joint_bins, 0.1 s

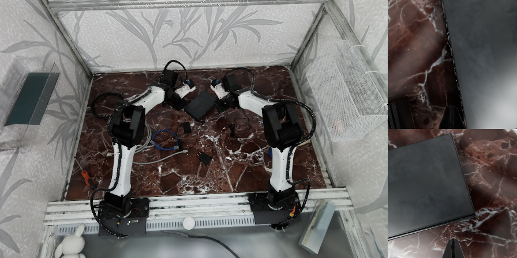R joints 19 119 81 -22 -6 -9, 465 -123 42, 44 27 -86, 50 -86 -1, 0. L joints -22 134 103 -34 19 28, 486 48 31, 26 -46 -85, -82 -57 6, 0. Camera -144 20 939, 47 -1 -88, -4 -100 -1

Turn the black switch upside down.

128 130 126 133 128 128 0 128 130 126 132 128 128 0
